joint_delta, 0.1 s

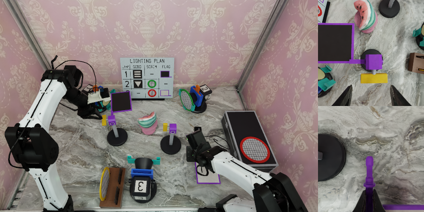R joints 26 71 32 -22 14 25, 265 -219 57, 52 -2 -86, -2 -100 1, 10. L joints -1 112 114 -86 30 77, 380 208 216, 8 -50 -86, -98 -17 1, 56. Camera -127 -39 879, 63 -1 -77, -1 -100 1

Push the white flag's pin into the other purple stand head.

R504498515495506501490 L500500500500500500499
